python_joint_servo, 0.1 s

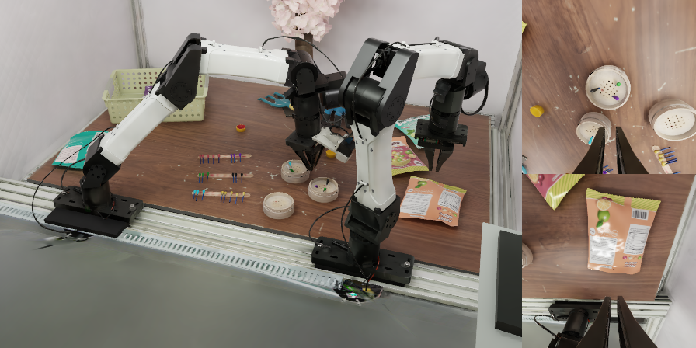R joints -29 79 65 -74 -1 -30, 204 -415 139, 4 1 -100, 1 -100 -1, 11. L joints -66 136 126 -72 -2 41, 213 -144 84, 9 -11 -99, -95 28 -12, 14. Camera -916 -390 828, 79 26 -56, 31 -95 0
right.servo_j([-0.510, 1.371, 1.126, -1.289, -0.022, -0.523])
right.gripper.move(0.011)
left.servo_j([-1.150, 2.377, 2.202, -1.255, -0.043, 0.717])
left.gripper.move(0.014)

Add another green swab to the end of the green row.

left.servo_j([-1.184, 2.438, 2.253, -1.187, 0.010, 1.106])
left.gripper.move(0.015)
